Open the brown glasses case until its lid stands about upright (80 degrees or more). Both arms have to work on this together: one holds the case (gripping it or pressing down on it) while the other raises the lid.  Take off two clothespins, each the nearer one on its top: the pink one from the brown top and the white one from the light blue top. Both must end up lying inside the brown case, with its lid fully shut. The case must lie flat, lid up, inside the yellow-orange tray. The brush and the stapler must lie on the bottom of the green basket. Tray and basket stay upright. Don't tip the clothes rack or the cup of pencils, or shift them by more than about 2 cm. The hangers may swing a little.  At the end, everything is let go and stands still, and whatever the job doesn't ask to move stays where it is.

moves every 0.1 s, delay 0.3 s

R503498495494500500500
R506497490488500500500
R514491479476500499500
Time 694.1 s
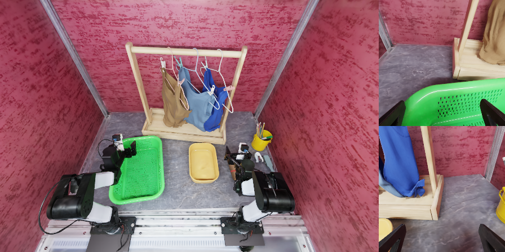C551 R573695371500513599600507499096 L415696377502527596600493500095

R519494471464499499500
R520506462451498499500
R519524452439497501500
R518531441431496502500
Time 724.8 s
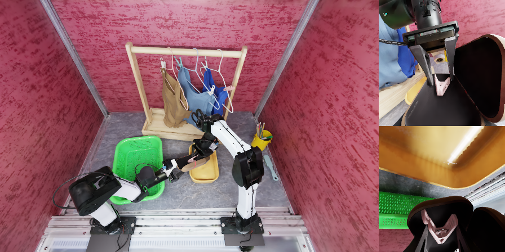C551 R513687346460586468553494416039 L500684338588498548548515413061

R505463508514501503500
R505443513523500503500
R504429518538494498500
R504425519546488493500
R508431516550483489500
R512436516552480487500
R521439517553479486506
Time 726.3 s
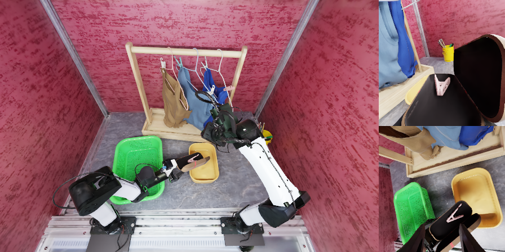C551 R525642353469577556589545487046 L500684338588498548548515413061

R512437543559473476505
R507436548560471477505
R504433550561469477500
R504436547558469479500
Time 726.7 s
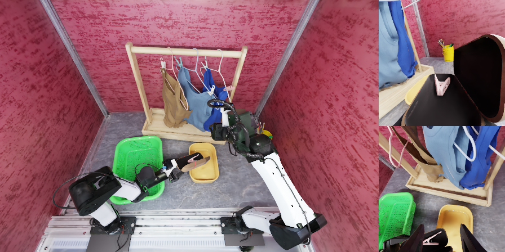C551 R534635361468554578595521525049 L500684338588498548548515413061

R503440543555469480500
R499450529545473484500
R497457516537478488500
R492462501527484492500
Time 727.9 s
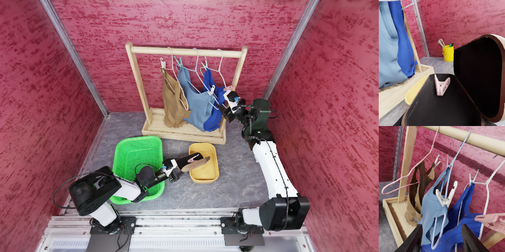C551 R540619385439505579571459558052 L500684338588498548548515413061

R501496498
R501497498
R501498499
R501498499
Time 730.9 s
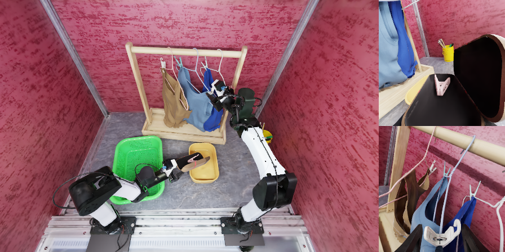C551 R529616400440501580572456554052 L500684338588498548548515413061

R500498500
hold
hold
hold
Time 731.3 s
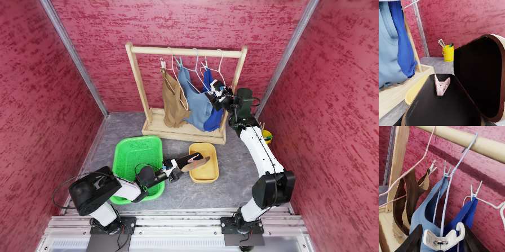C551 R528616401440501580572456554052 L500684338588498548548515413061

hold
R499501499499500500495
R498501499499500500495
R498502499499500500493
R499502499
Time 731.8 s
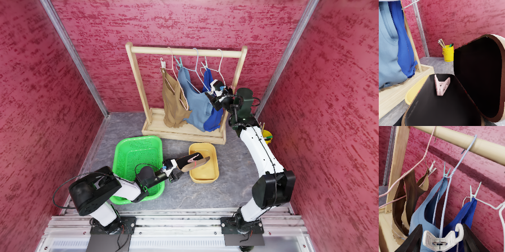C551 R528616401440500580572456554052 L500684338588498548548515413061

R500502499499500500460
R500502499499500500462
R500502499499500500480
R501502499
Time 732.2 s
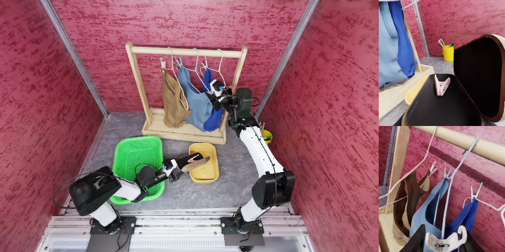C551 R528616400440500580572455554036 L500684338588498548548515413061

R501502499
R501502499
R500498497499500500504
R499495495
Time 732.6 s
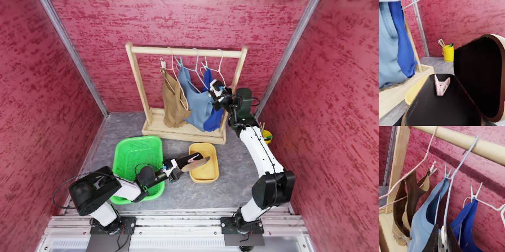C551 R528616401440500580572455554011 L500684338588498548548515413061

R497486490
R495475485
R498466477
R502464472
R510470461499502501500
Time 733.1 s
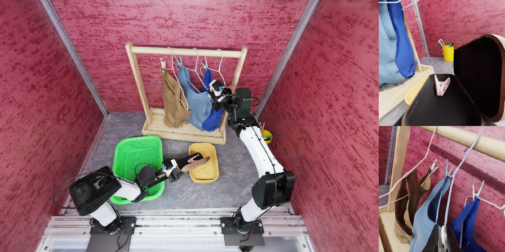C551 R527616400440502580571457555011 L500684338588498548548515413061

R515476453497503503500
R503492448483508509500
R490509447470513515500
R480530454458517519500
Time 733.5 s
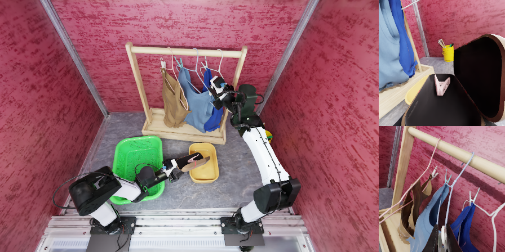C551 R527609394440502580572456555011 L500684338588498548548515413061

R483544461451521520500
R494552468448525520500
R499555470447527520500
R499559475446528520500
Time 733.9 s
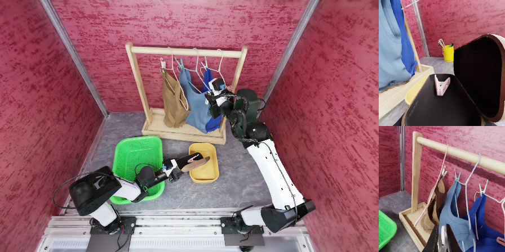C551 R520605374444513582579479557011 L500684338588498548548515413061

R497563478446527520500
R495566481446527519500
R494565480447527519500
R492561481448527518500
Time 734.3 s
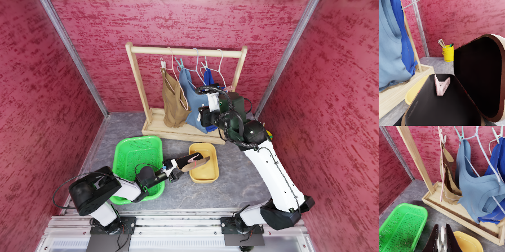C551 R516614365453539579588515545011 L500684338588498548548515413061

R490560480448526518500
R489558479448526518500
R490557479447526517500
R492554478447526516500
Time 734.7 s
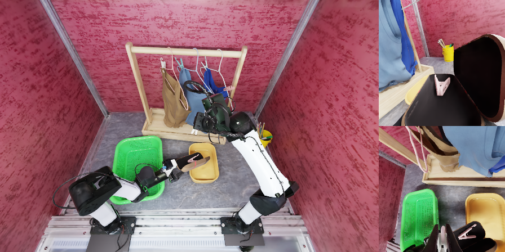C551 R512634361463571560589545501011 L500684338588498548548515413061

R494551479448526515500
R496550475447525514500
R497550472446524513500
R500549468448521512500
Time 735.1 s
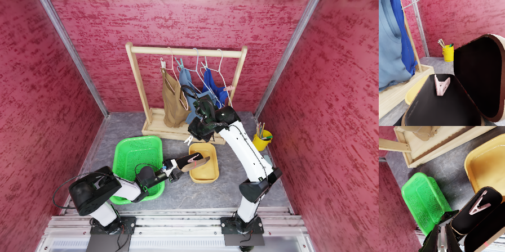C551 R508651357462588529577548458011 L500684338588498548548515413061

R502545467451518511500
R502533469462513509500
R501520475472509508500
R499510483482506506500
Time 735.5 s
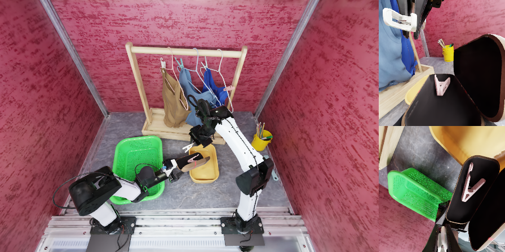C551 R508666351455589496559526424011 L500684338588498548548515413061

R500503489488504504500
R500500493492503503500
R502500493493502502500
R502500494494502501500
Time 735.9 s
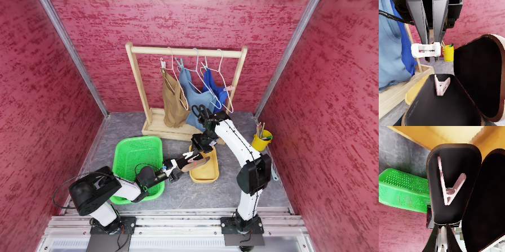C551 R509673345449584479551510415011 L500684338588498548548515413061

R503501494494502501500
R503501494494502500500
R503502494495501500500
R501501495497500500500
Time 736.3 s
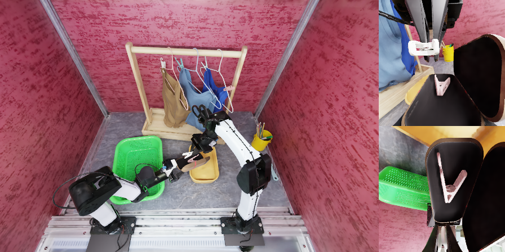C551 R508673345447582478550509414011 L500684338588498548548515413061

R501501497
hold
hold
hold
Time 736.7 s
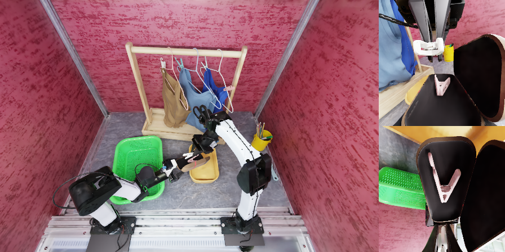C551 R509673344447581476549506413011 L500684338588498548548515413061

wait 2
R498503499499500499500
R496506498499499498500
R491512495497498497500
R488519494495497496500
R485523492494496495500
R485524493494496495500
R488518495496497496500
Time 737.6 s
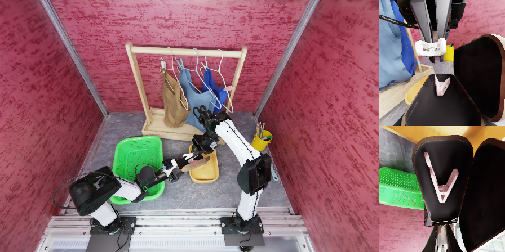C551 R509674343447581474550504413011 L500684338588498548548515413061

R492513497498498496500
R495509499499499497500
R497507500
R497507500500500498514
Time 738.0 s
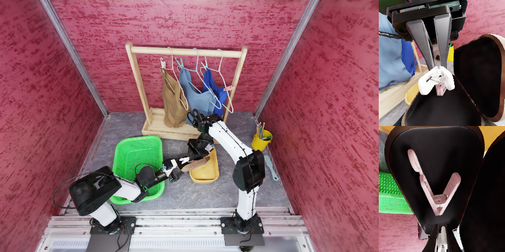C551 R505679341451581466553497415011 L500684338588498548548515413061

R497508500501500498507
R496508500501500498510
R497507500
R498504501501499499519
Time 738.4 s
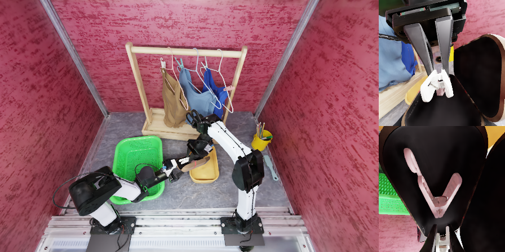C551 R504680340452581466553496415015 L500684338588498548548515413061

R499504501501499499515
R499503501501499498508
R499503501
R499503501
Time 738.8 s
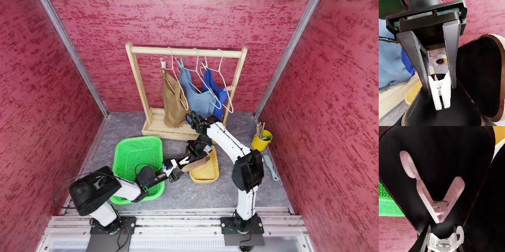C551 R504681340452581466553495415036 L500684338588498548548515413061

R499501501
hold
R499499501
R499498501
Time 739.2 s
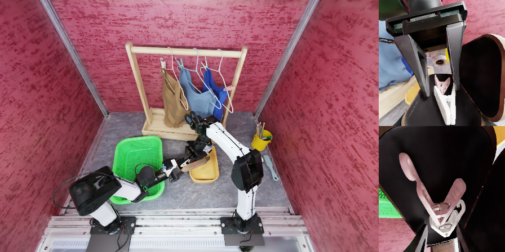C551 R504682340454582465553494416039 L500684338588498548548515413061

R499498501
R499498501
hold
hold
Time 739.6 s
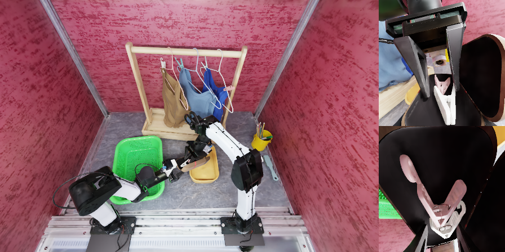C551 R504682340454582466554495416039 L500684338588498548548515413061

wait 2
R504494502505502498500
R507487504510503495500
R516470507522506493486
R524452509532509492486
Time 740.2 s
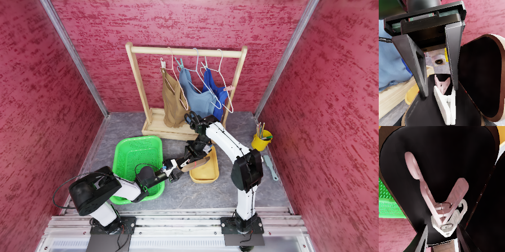C551 R504682341454582466553495416039 L500684338588498548548515413061

R534438505539513501477
R541437501539516509485
R543463484530514510490
R539484474523512510500
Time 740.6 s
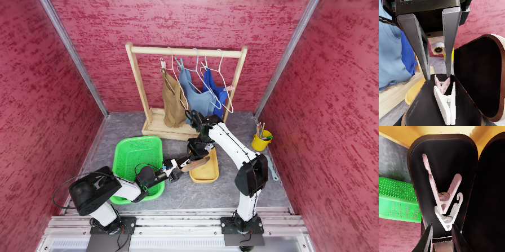C551 R506678342459589479551503414027 L500684338588498548548515413061

R527508469516508507500
R518520470512506506500
R500528489510504504500
R485535504508502503500
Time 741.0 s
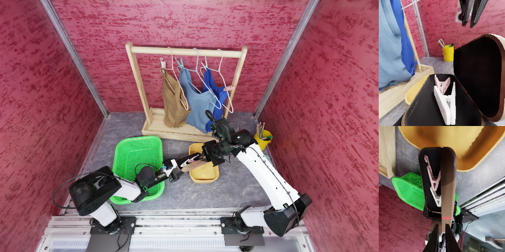C551 R521664332450585515537536414010 L500684338588498548548515413061

R477521526503501501500
R477504540500500499500
R477492547497498497500
R478487544495496497500
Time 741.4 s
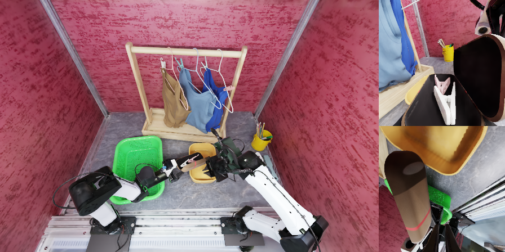C551 R522674324449584518535539415010 L500684338588498548548515413061

R483495534493494496500 L501500498
R485504524491493495500 L502500497
R490508512492493495500 L502500497
R494508505494495497500 L502500497
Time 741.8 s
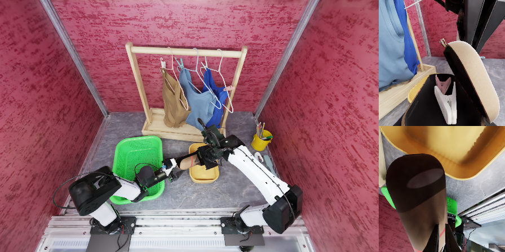C551 R514676337455589510538530412010 L500684339587498549549515414061

R498504500496496499500
R500501500498497500500
hold
hold
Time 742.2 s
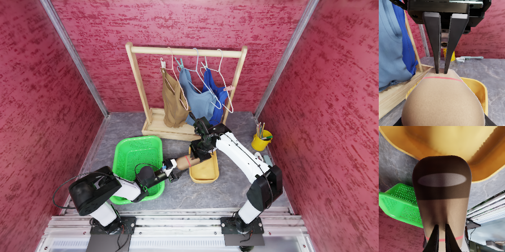C551 R509679343460591501543520412010 L500684338588498548548515414061

R501498500
R501498500
hold
hold
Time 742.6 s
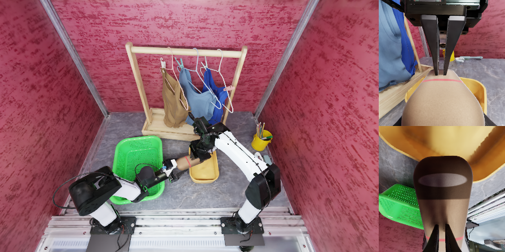C551 R509679343460592499544518412010 L500684338588498548548515413061

hold
hold
R502498501501501497520
R503498501502501494520
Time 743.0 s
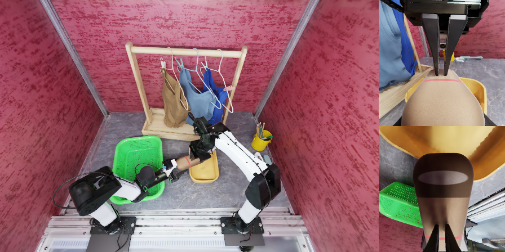C551 R509679342460591498546518413010 L500684338588498548548515413061

R504496501504501489540
R506498502505502485538
R505500500504502485536
R506502499503503487517
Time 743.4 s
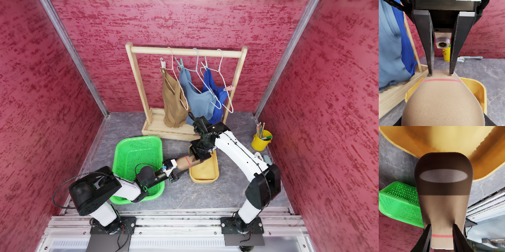C551 R509678343461592499546519413036 L500684338588498548548515413061

R507504500502503490507
R506504500501503493500
R502508501501503495500
R499513502500502497500
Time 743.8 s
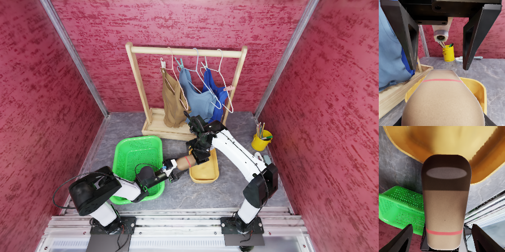C551 R509677343469595502549518414078 L500684338588498548548515413061

R496522502500502497500
R494531502500502497500
R494529502500502497500
R494522504
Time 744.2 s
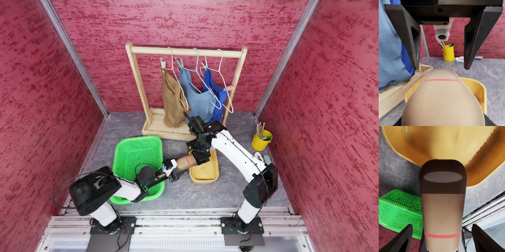C551 R510677343473596503548517414078 L500684338588498548548515413061

R496513505502502499500
R498508503502502499500
R499507501
R500506500
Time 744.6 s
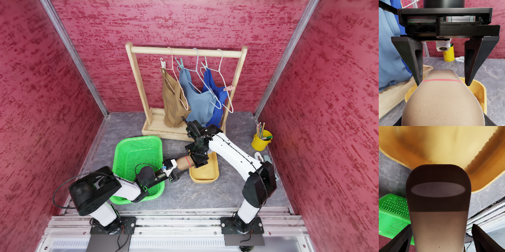C551 R509684343474596502548515414078 L500684338588498548548515413061

R500505500
R501506499500501497500
R501504499
R500503500
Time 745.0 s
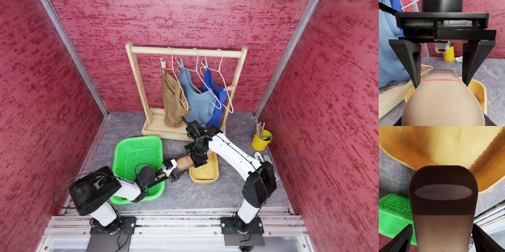C551 R509685343473596503548516414078 L500684338588498548548515413061

R501503500
R501503500
R500502500
hold
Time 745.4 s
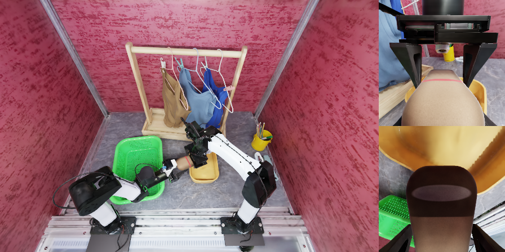C551 R509686343475597504548516413078 L500684338588498548548515413061

hold
hold
hold
hold
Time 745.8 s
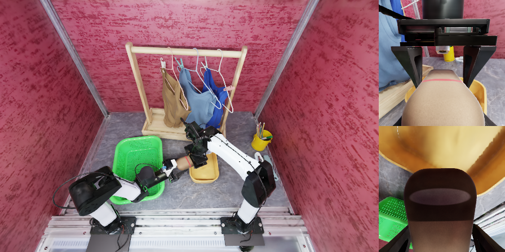C551 R509687343476597503548515413078 L500684338588498548548515413061

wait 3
R499498501501500501474
R499498501501500501474
R500498500501500501485
R500499499500500501491
R500499499500500500491
